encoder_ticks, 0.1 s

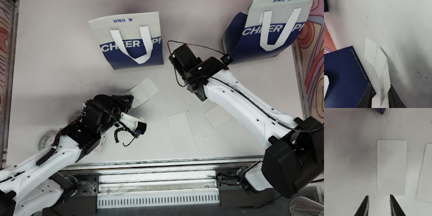R joints 32 105 75 -54 19 84, 327 -165 83, 25 -23 -94, -79 -60 -6, 31. L joints -37 85 28 13 1 92, 284 88 54, 57 -44 -69, -54 44 -72, 25. Camera 128 -26 773, 17 0 -99, -4 -100 -1
2416,3242,2896,1429,2268,3009,31,1629,3013,2370,2193,2057,3095,25

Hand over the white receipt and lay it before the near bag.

2416,3242,2896,1429,2268,3009,32,1637,2880,2340,2007,2057,3005,40
